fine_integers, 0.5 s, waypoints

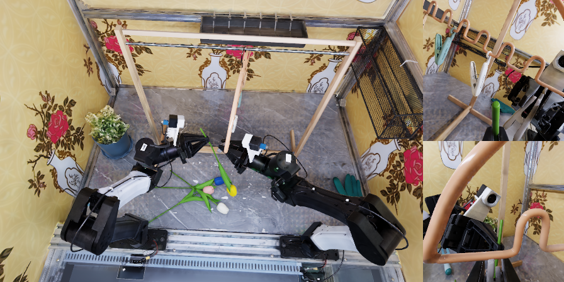R 233 16 312, 37 91 20, 92 -39 7, 17. L 261 78 291, 30 -94 16, -88 -20 44, 4. Camera -175 40 981, 53 2 -85, 5 -100 1
23277,1644,31186,-12881,-9312,-16537,1738,26119,7799,29085,13926,-5899,11648,413

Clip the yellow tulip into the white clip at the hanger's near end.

23184,1737,30793,-13066,-9408,-16283,0,25546,7730,31606,13000,-6649,12500,0
